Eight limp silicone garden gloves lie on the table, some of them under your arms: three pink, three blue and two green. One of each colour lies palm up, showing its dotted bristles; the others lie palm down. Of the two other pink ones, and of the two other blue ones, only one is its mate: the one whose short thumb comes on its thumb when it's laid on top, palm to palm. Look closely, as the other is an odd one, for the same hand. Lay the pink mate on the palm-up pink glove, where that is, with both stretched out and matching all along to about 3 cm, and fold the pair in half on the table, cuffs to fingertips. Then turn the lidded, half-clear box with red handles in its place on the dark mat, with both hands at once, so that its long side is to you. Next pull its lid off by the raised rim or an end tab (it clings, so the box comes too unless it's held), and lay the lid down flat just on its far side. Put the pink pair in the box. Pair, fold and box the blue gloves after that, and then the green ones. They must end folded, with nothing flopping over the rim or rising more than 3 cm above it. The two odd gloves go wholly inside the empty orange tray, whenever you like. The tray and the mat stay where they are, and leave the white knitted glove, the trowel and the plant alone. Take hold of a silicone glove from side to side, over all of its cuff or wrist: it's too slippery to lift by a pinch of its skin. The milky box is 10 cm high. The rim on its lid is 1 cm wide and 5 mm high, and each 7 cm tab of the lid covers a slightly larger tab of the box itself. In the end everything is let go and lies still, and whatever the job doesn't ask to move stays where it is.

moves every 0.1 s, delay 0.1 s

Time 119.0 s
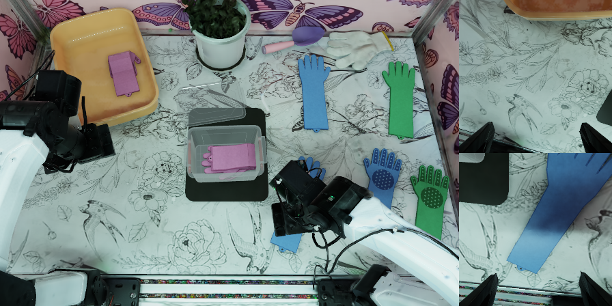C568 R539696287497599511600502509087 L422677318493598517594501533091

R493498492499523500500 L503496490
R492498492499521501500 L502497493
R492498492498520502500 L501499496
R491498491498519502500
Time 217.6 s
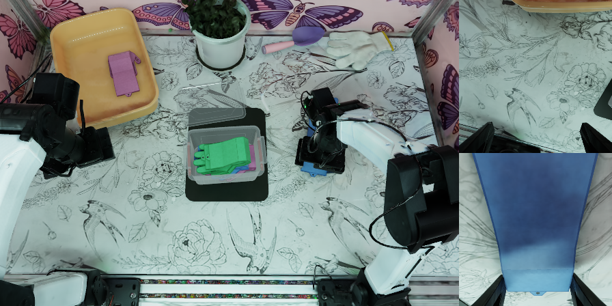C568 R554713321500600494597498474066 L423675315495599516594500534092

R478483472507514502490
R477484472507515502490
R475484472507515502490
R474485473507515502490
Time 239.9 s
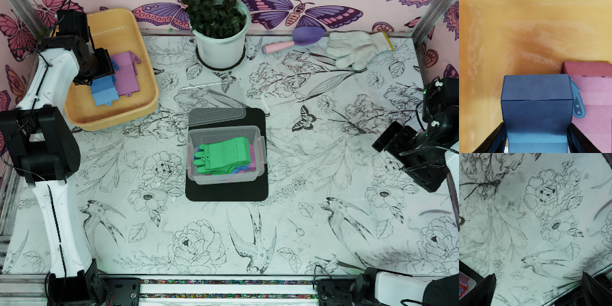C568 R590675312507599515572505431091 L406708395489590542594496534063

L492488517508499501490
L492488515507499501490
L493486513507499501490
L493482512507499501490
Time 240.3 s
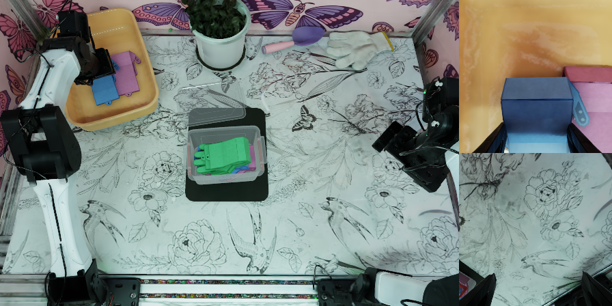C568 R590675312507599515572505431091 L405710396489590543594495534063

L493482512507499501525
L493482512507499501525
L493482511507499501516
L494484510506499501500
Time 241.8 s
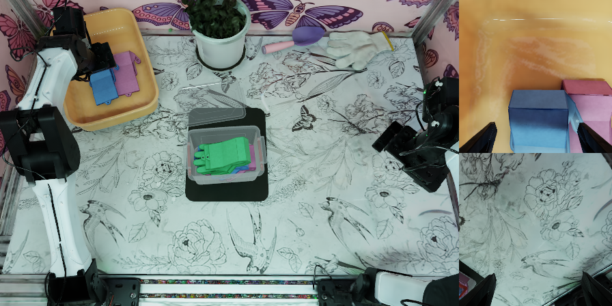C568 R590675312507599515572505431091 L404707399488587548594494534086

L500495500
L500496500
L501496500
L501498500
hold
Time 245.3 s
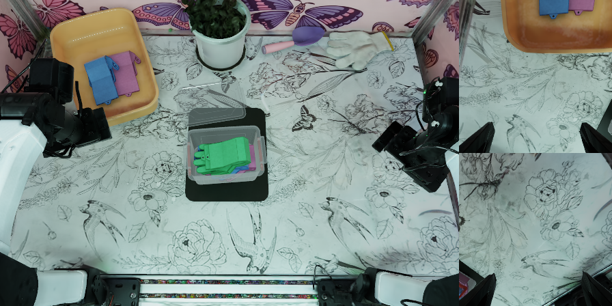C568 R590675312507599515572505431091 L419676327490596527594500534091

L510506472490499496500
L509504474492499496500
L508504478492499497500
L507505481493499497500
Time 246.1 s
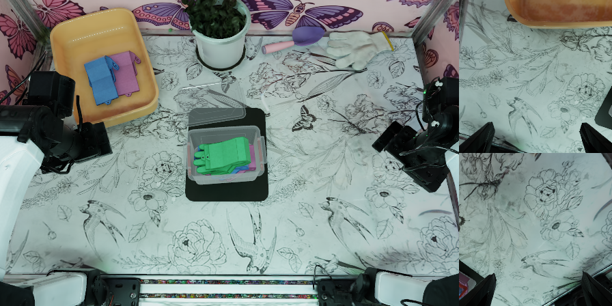C568 R590675312507599515572505431091 L421675318492597522594500534091

L506506486493499497500
L506506488493499497500
L505506491494499497500
L505506492494499498500
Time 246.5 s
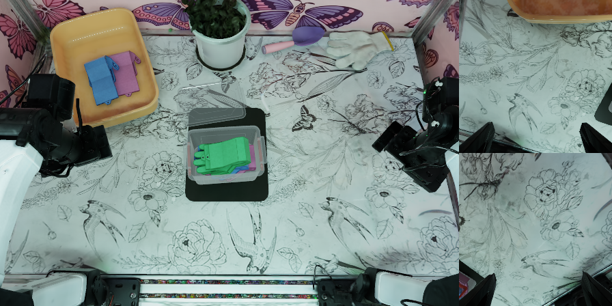C568 R590675312507599515572505431091 L422674316493598521594500534091

L505506493495499498500
L505506493495499498500
L504506495495499498500
L503505496496500499500
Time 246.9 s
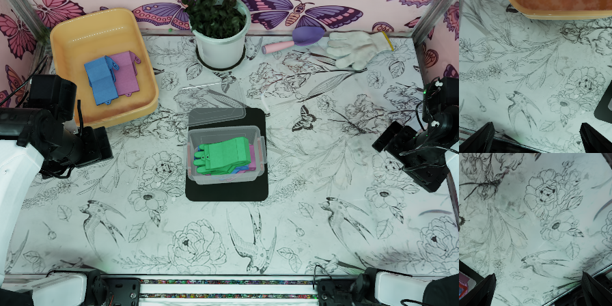C568 R590675312507599515572505431091 L423674315493598519594499534091

L501505498497500499500
L501504500
L500502501
hold
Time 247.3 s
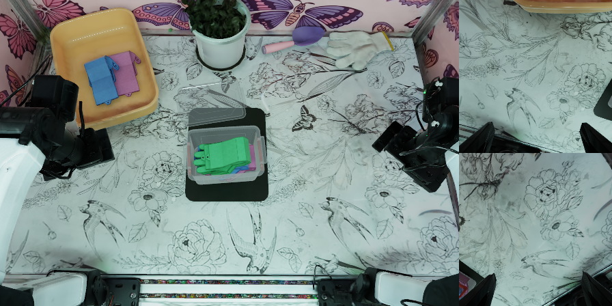C568 R590675312507599515572505431091 L423675314495598517594499535091

hold
hold
hold
hold
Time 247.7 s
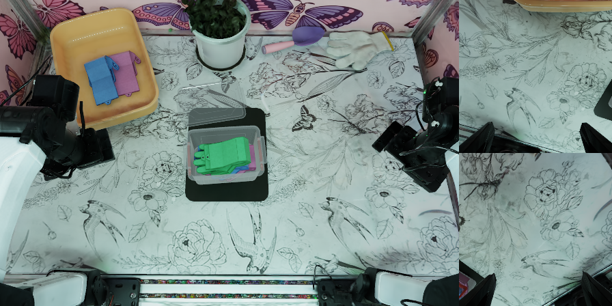C568 R590675312507599515572505431091 L423676314495599516594499535091

hold
hold
hold
hold
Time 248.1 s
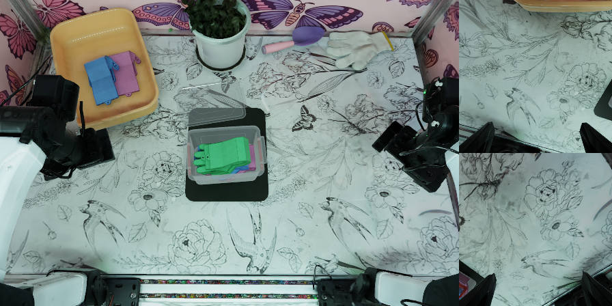C568 R590675312507599515572505431091 L423676314495599516594499535091

hold
hold
hold
hold
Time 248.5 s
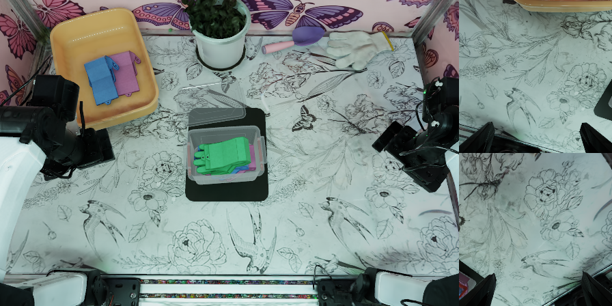C568 R590675312507599515572505431091 L423676314495599516594499535091

hold
hold
hold
hold
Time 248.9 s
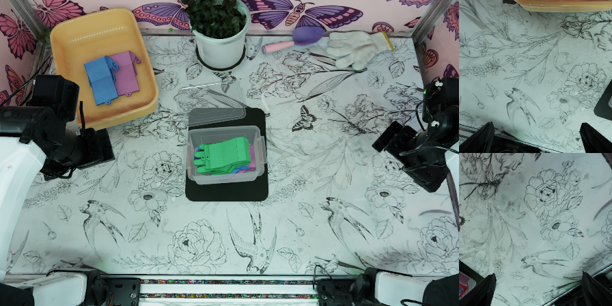C568 R590675312507599515572505431091 L423676314495599516594499535091

done
